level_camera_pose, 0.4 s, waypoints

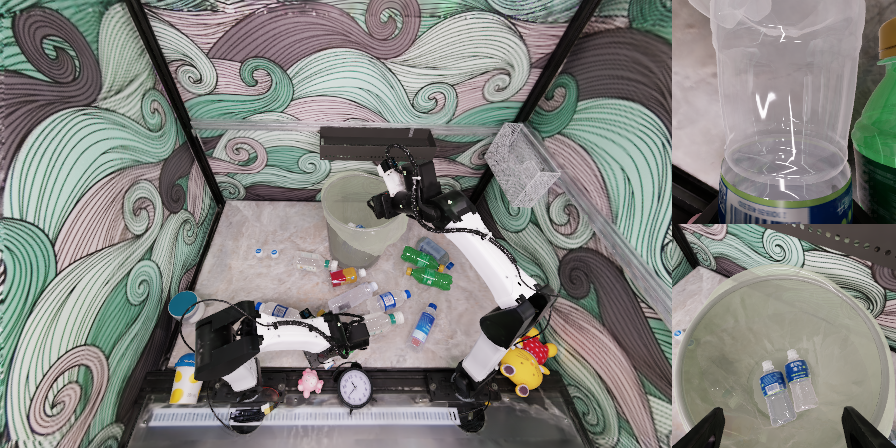R 143 555 562, -40 60 70, 87 0 50, 76. L -28 877 241, -16 96 21, 83 2 55, 62. Camera 913, 2 77 64, 100 -2 0
R536639390460560570587500550076 L493719310484596521583502555062

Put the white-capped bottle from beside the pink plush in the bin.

R551642362442531575580506560076 L498694317493599515599505514020
